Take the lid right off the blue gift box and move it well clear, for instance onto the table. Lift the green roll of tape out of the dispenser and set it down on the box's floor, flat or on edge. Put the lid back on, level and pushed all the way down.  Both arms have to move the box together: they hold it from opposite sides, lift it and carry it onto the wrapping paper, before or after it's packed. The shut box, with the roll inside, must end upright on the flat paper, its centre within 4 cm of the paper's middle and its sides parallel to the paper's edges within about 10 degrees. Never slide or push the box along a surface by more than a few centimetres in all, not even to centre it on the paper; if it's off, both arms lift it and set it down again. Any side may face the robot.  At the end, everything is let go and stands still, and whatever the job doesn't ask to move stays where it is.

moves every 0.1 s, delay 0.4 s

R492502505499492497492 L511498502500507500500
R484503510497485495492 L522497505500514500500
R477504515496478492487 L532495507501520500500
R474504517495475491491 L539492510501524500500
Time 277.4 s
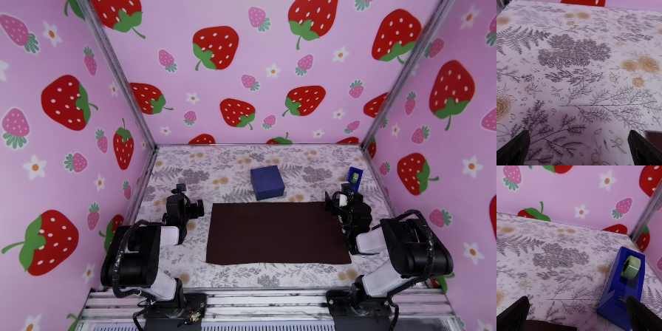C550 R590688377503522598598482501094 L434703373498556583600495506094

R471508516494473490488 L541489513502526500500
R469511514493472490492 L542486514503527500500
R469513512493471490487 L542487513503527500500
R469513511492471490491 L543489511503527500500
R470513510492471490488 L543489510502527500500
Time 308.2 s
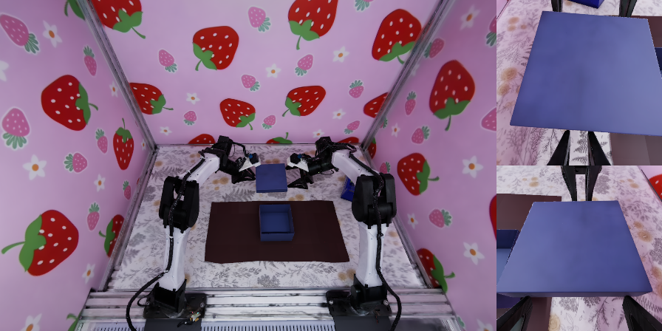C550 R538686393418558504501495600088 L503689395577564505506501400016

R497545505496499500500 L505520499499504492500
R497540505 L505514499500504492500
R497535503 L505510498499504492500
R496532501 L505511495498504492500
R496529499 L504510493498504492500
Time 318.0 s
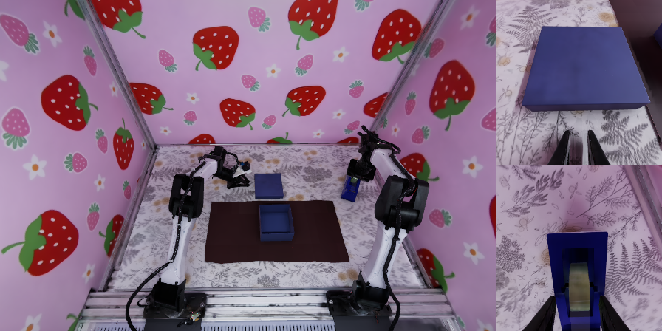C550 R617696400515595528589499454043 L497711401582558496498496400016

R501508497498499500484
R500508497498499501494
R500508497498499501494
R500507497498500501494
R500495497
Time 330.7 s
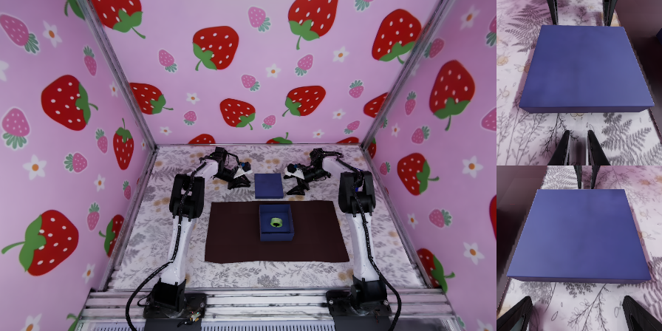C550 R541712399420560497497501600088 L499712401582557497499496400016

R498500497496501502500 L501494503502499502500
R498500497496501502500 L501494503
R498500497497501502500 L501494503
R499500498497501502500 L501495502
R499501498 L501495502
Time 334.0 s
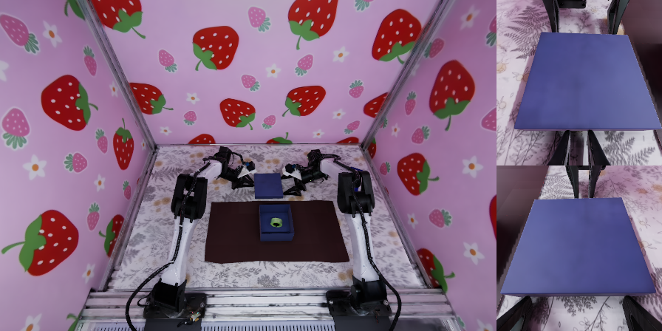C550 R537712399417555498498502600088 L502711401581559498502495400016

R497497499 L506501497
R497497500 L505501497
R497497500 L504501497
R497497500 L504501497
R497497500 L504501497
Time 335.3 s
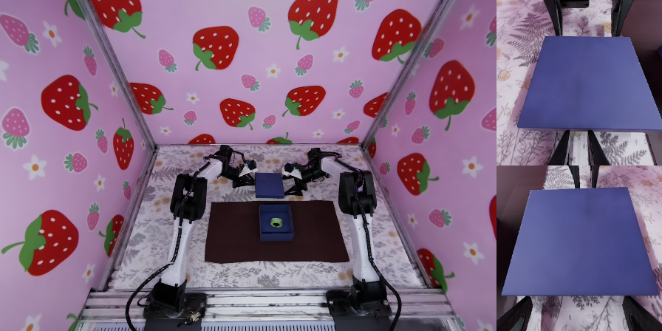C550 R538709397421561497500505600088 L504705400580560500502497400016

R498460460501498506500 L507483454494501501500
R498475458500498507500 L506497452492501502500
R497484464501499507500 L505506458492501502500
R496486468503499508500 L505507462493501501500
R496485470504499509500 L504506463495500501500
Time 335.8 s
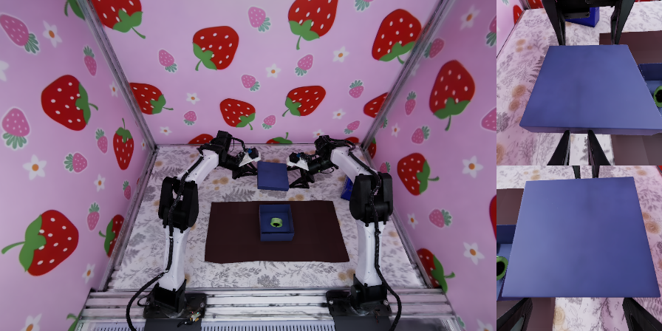C550 R539685389422562500501501600088 L505679393582558504502505400016

R495484470504499509500 L503505463495500501500
R495483473505500509500 L503504466497499501500
R495484478505500510500 L503505471497499500500
R495486483505500510500 L502507476497499500500
R494486489505500510500 L502507482
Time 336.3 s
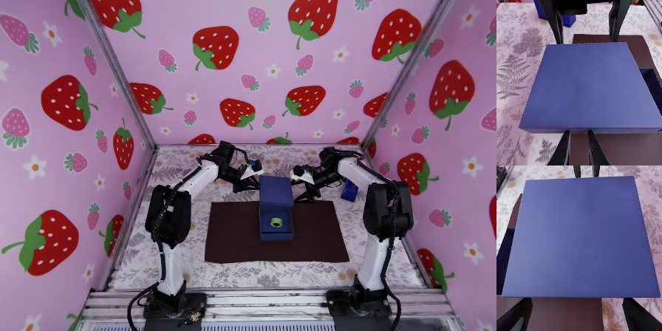C550 R541684369422563494500510600088 L507678373580560498500496400016

R494486498506500510500 L501507491
R494486501506500510500 L501507494
R494487502506500510500 L501508495
R493488500506500510500 L501509493
R493488500506501510500 L500509493
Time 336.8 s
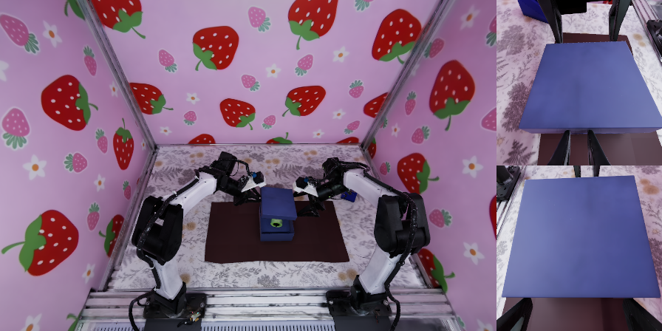C550 R542684356423563492500512599088 L508679361580560496500494400016

R493487501506501510500 L500508495498500500500
R494487502506500510500 L500508495
R494487503506500510500 L500508496
R493487504506500510500 L500507497
R493485507506500510500 L500506499
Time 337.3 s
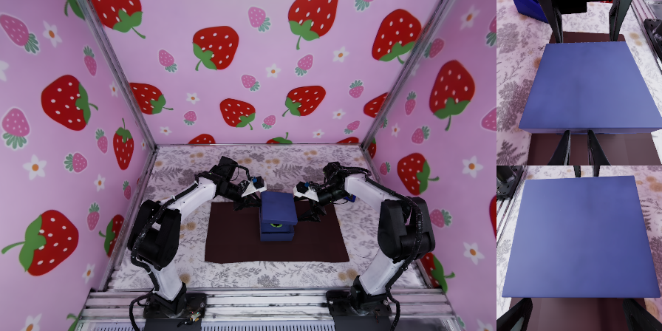C550 R542686352423563492500512599088 L508680357580560496500493400016

R493484509506500510500 L500504502
R493484510506500510500 L500504503
R494484510506500510500 L500504502
R493484510506500510500 L500504502
R493484510506500510500 L500504502
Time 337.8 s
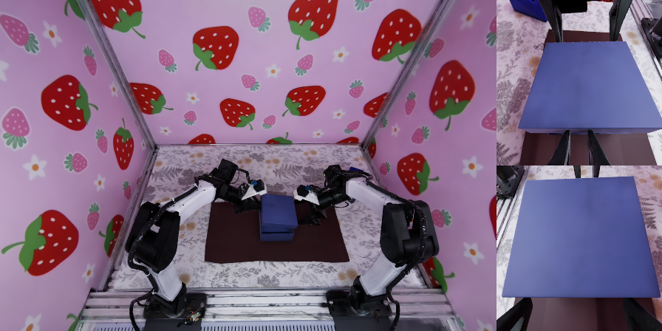C550 R542687350423563493500512599088 L508681355580560495500493400016

R493484510506500510500 L500505502
R494484509506500510500 L500505502
R495493509505499510500 L502513501499499500500
R496500509505498510500 L504519500499498500500
R497505510505497510500 L505522500499497500500
R497503511505498510500 L506516502
R496504512505498511500 L506511505
R496503512505499511500 L506509506
R495501511505499511500 L505508505
R495500510504500511500 L505508505
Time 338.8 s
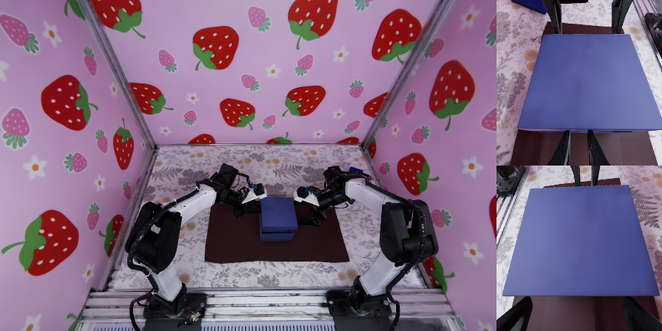C550 R542689350423563492499512599088 L508686353578562496502491400016

R494499510504500510500 L504509504
R493498508503500510500 L503508503
R493496507503500510500 L502508502
R492495506503500510500 L501507501
R491494505504500510500 L500506500
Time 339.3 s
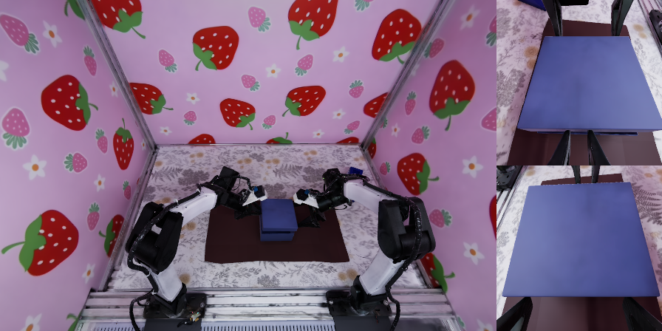C550 R542692350423563492498510599088 L508688353579562498504492400016

R490493505507500510500 L500505500503501498500
R490492506510500510500 L499504501507501498500
R491488508510500510500 L500501503507501498500
R492486511509500510500 L501499506506501498500
R493485512507500510500 L502499508505501498500
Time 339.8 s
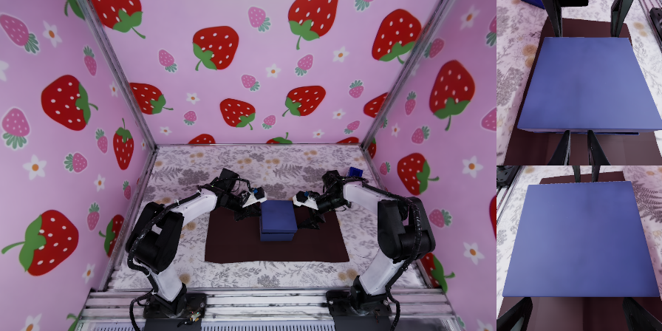C550 R542695349423563492498510600088 L508690352578562498503492400016

R493486510506500510500 L502501507504501498500
R493486510506500510500 L502500507504501498500
R493486509505500510500 L502500507503501498500
R493486509505500510500 L502500506503501498500
R493486509505500509500 L502500506503501498500
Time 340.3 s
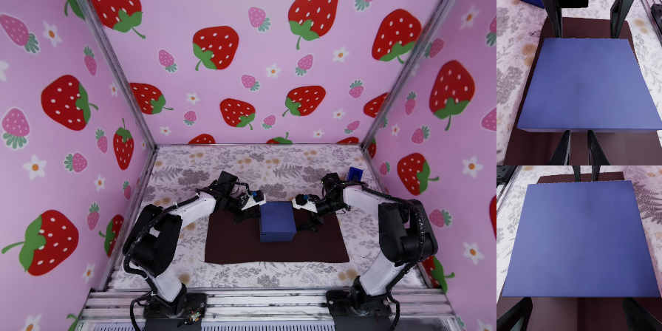C550 R541695348422563494497506600088 L507690351579562500504495400016

R491484509506500510500 L501502506504501498500
R490482508508500510500 L499504506505501498500
R489482508508500509500 L498507505505502498500
R488481509507500509500 L498508506505501499500
R488482511507499509500 L499509507504501498500
R489484511506499510500 L500506508504501498500
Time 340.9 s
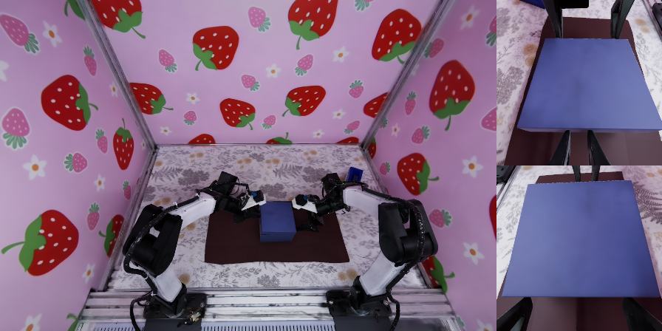C550 R541695348422563495498505600088 L507691351579562500504496400016

R489484510505499510500 L500506507503501498500
R489484510506499510500 L501504507503501498500
R490484510506499510500 L501503508502501498500
R490484510506499510500 L501502508502501497500
R490484510506499510500 L502501507502501497500
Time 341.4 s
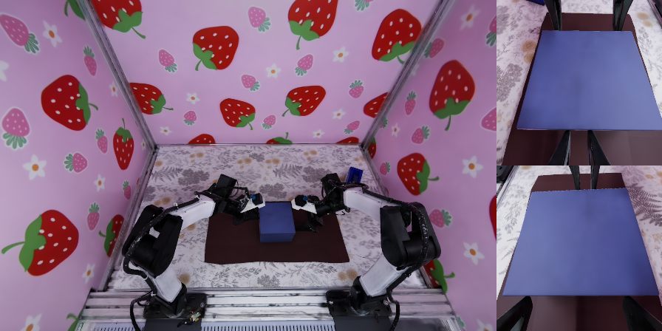C550 R541695348423563496498504600088 L506693350578562502503499400016

R490484510506499510500 L502501507502502497500
R490484510506499510500 L502502507502502497500
R491484510506499510500 L502501507502502497500
R491486510506499510500 L502503507502501497500
R491489510506499510500 L502505507502501497500
R498492509506499510500 L495510507502501497500
R504495508506499510500 L489514507501501497500
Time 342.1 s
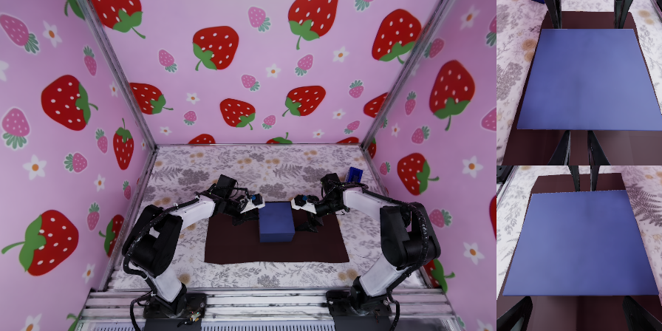C550 R540695348423563496498504600088 L506694351578563502503499400016

R512496506504499509500 L484510505500502497500
R520497505503499508500 L479506502497502496500
R522495503500499505500 L479498500495501497500
R521493504499500503500 L480493496493500498500
R514493505 L485495495494499499500
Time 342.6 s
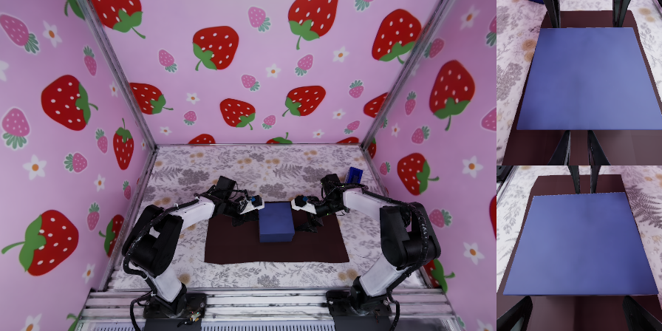C550 R540695348421562497497502600088 L505695350579562503502502400016

R508487506 L489489498495499499500
R505483507500502503500 L491487501495498500500
R503476509501502503500 L493484503495498501500
R502471510502502503500 L495479505496498501500
R503477508502503503500 L495484506496498501500
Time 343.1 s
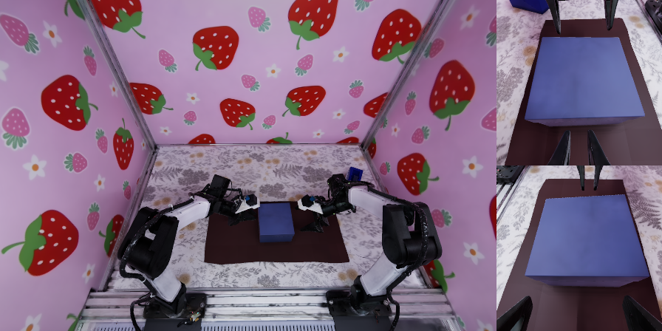C550 R545693346420560494494503600088 L503690349582557501500502400016

R504484507501503503500 L493493505495498501500
R505492506500503503500 L492501503494498502500
R505494508500503503500 L492503503494498502500
R505494509501503503500 L493502504495498501500
R505494510501503503500 L494502506496498501500
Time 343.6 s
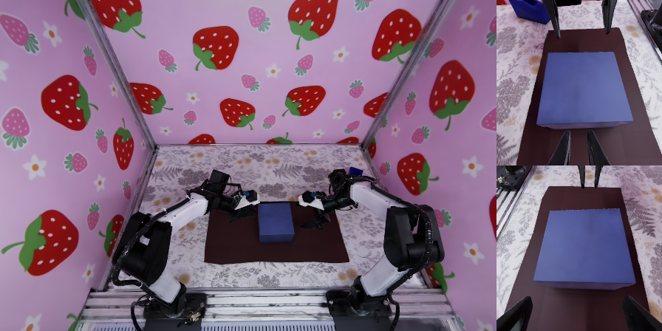C550 R544686347420560494494502600088 L503684350582557501500502400016

R504495509501503503500 L495502505497498500500
R504497507501502502500 L495504504497498501500
R503500504 L495506503497498501500
R501501502 L497505502
R500502501 L499502501
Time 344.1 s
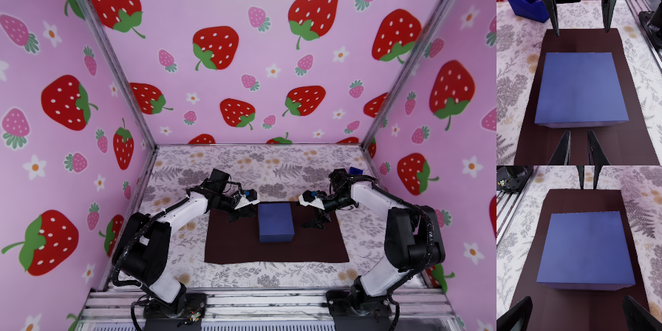C550 R544685348419559495495501600088 L503683349582558500500500400016

R500502501
R500502501
R500502501
hold
hold
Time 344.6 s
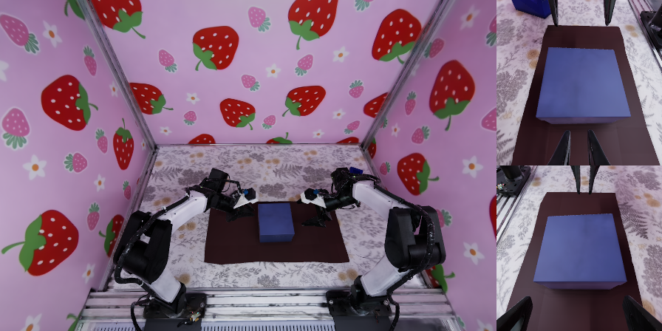C550 R545684348418558496496501600088 L501684350581559499501497400016

hold
R492505497 L508504498
R484510495 L516508496
R478514491 L522513494
R475515489 L525520491
R479514494 L519527492
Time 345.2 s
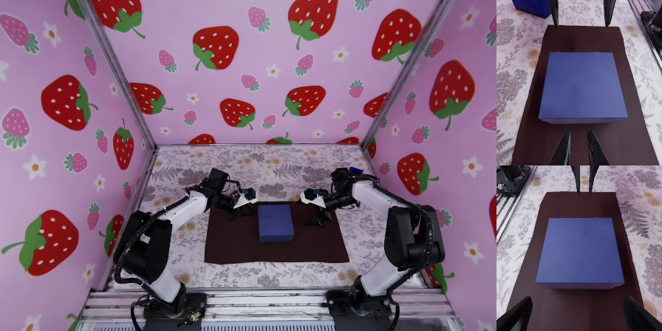C550 R545685349418558496496501600088 L501684350581558499502497400016

R485514498503502500500 L513529496500497503500
R492509502503502499500 L507523500501496503500
R497510502503502498500 L502522501502497503500
R500511502502502498500 L499521500502497503500
R502515499500501497500 L497523499501498504500
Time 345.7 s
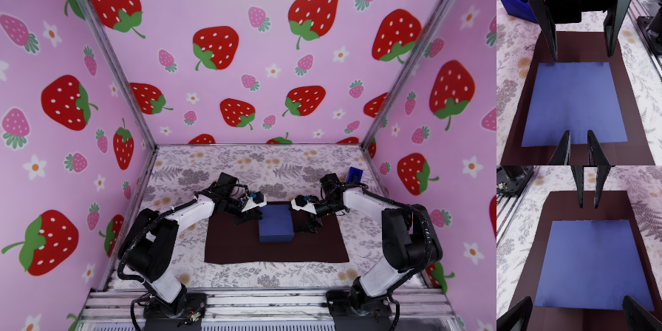C550 R536692345418557493494504600088 L510688347582557497500495400016

R502514498499501497500 L497521498500498504500
R503513497499501496500 L496518498500498505500
R505514496498501494500 L494517496499498505500
R507516495497502494500 L493519495498498506500
R508517494496502493500 L491520494497498507500
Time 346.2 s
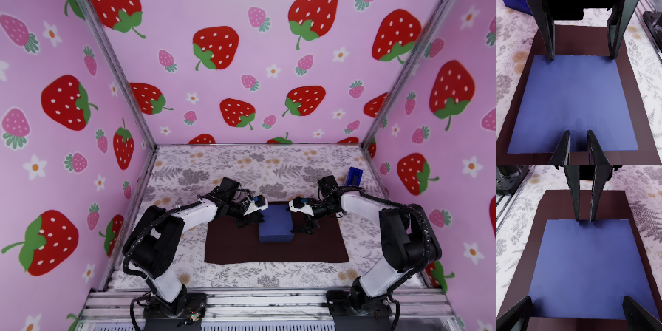C550 R536693346418556495495502600088 L510692347582557498501495400016

R509518493496502492500 L491522493497498507500
R508518493496501492500 L491522493497498507500
R508518493496501492500 L491522493497498507500
R508518493496501492500 L492521493497498507500
R508518493495501492500 L492521493497498507500
R508518493495502492500 L492521493497498507500
R507517493495502492500 L491522493497498507500
R507517493495502493500 L491521493497498507500
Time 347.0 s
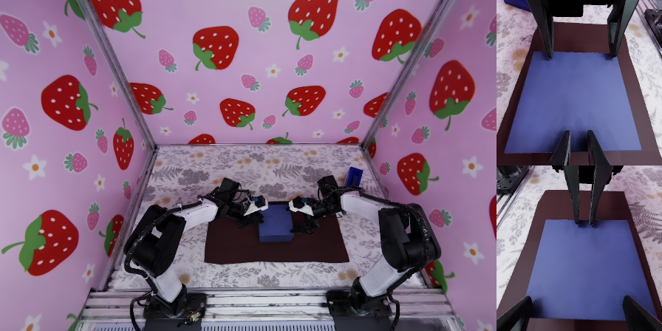C550 R535693346417556495495501600088 L510693347582557498502495400016

R507517493495502493500 L492521493497498507500
R507516493495502493500 L492521493497498507500
R505504495496501495500 L494507495499499505500
R503492497498501496500 L496493498500499504500
R509484500498501497500 L491484500501499503515
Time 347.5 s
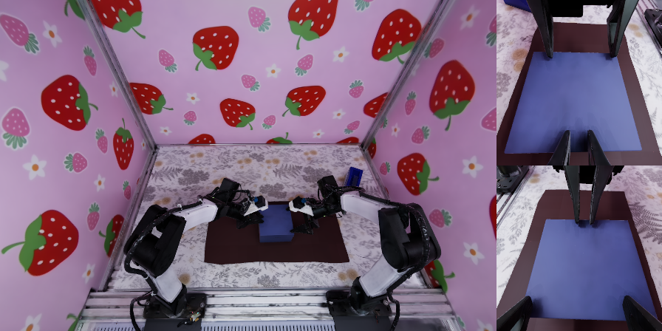C550 R535693346417556495494500600088 L510694347582557499502495400016

R514477503499501498500 L486476502502500502515
R523475506 L477473505504500500539
R525474508504499502500 L474473507506500499532
R522476507505498503500 L476477503505502498516
R512482502505497503500 L487482498504504498500
R508485501505496504506 L490483498504504498532
R507485502505496504506 L491482498504504497532
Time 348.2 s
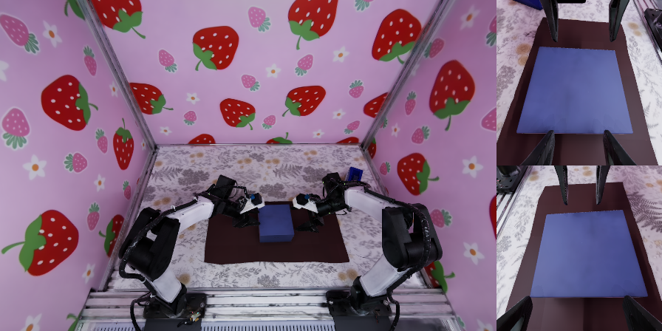C550 R543690347420560495498506600088 L504690349580560500505494400061

R509484506505497504500 L490481500504503497516
R508483507506498504500 L491480500504503497500
R506484505506498504500 L493481499504503497500
R505484505505498504500 L494482499504503496500
R505485506505498504500 L494482499504503496500
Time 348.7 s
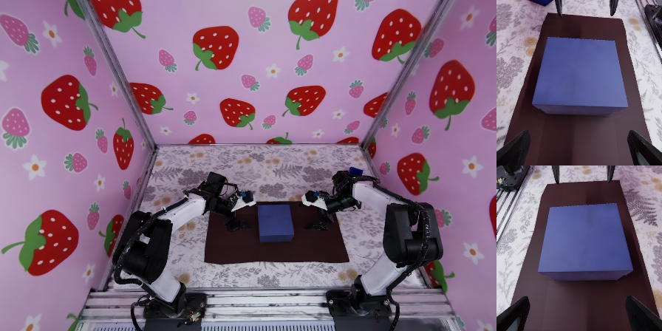C550 R548688348420560494497507600093 L498689349579561500505493400093

R505485506505499503500 L494482500504503496500
R502486505505499503500 L497482500505503497500
R500487504505499503500 L500483500505503497500
R498487505505499503500 L502484499505503497500
R498488505505499503500 L502485499504503497500
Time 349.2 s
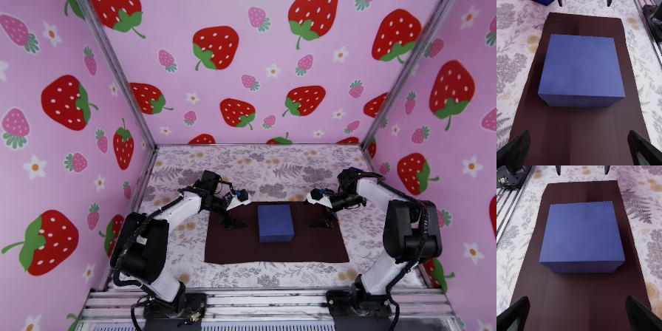C550 R552687349420560493496506600093 L494687349580560500505493400093

R498488505505499503500 L502485500504502497500
R498488506505499503500 L502485500504502497500
R498490505505500503500 L502487500504502497500
R498492503503500503500 L502491500502501498500
R498494501502500503500 L501497500
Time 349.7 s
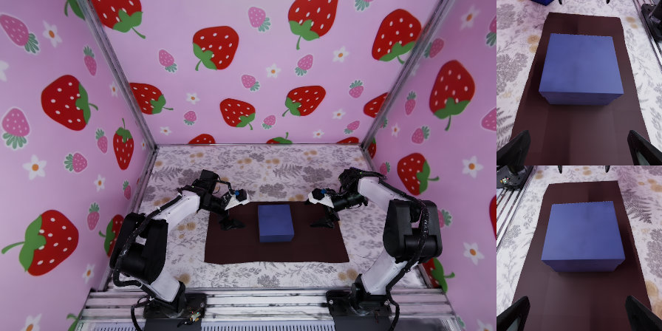C550 R553686348420560493496506600093 L493686349580561499504494400093

R498494501502500503500
R498495501
R499496501
R499497500
R500497500
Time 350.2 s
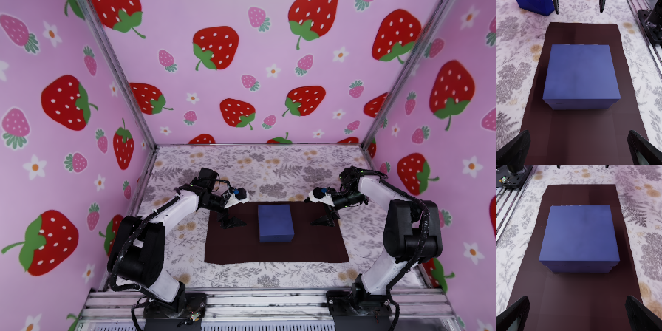C550 R553685350419559494495503600093 L494683349581558500502497400093

R500498500
hold
hold
hold
hold
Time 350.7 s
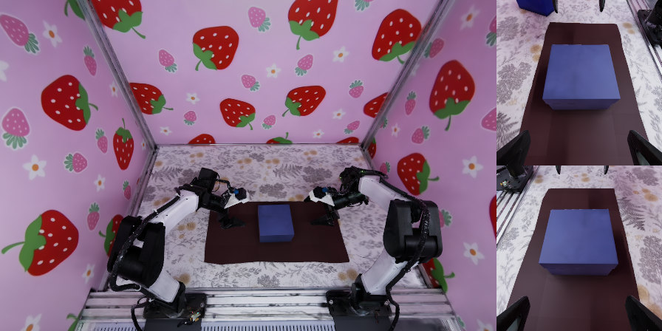C550 R552684350418557495495502600093 L494683349581558500502497400093

hold
hold
hold
hold
hold
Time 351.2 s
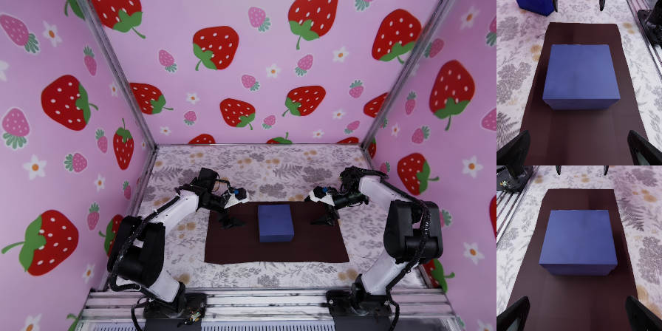C550 R552683350418557495495502600093 L494683349581558500502497400093

hold
hold
hold
hold
hold
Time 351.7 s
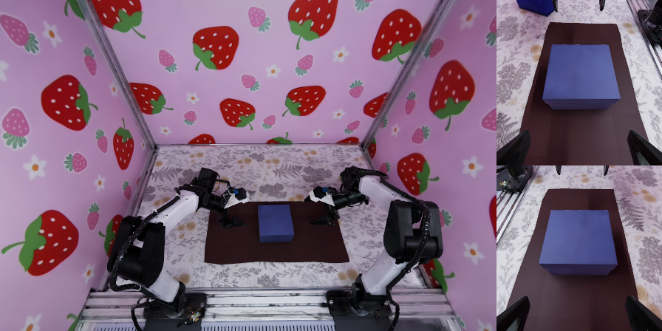C550 R552683350418557495495502600093 L494683349581558500502497400093

hold
hold
hold
hold
hold
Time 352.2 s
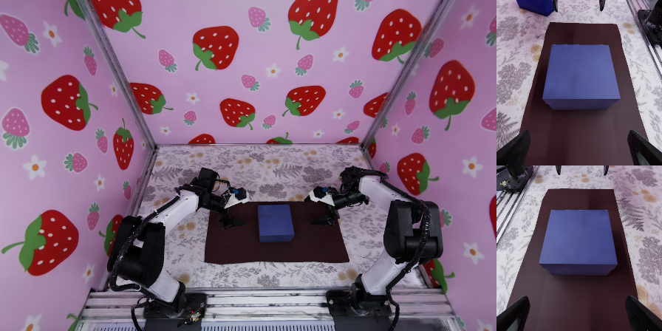C550 R552683350418557495495502600093 L494683349581558500502497400093

done
